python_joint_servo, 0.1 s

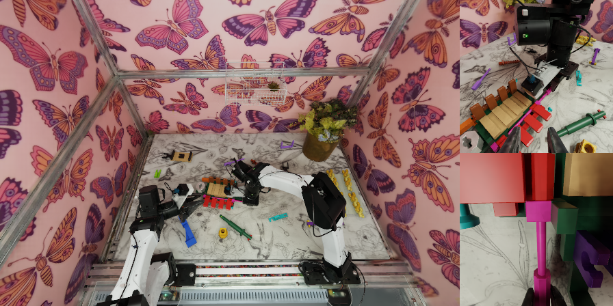R joints 45 118 87 -55 -1 -36, 280 -15 38, 2 7 -100, 99 -15 1, 11. L joints 9 48 25 -17 64 37, 225 186 184, 48 -84 -27, -87 -50 0, 28. Camera -120 61 885, 63 1 -78, -1 -100 -2
right.servo_j([0.788, 2.068, 1.526, -0.967, -0.018, -0.637])
right.gripper.move(0.011)
left.servo_j([0.164, 0.838, 0.429, -0.290, 1.121, 0.639])
left.gripper.move(0.028)

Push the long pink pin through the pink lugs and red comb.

right.servo_j([0.804, 2.094, 1.581, -1.014, 0.003, -0.605])
right.gripper.move(0.010)
left.gripper.move(0.027)
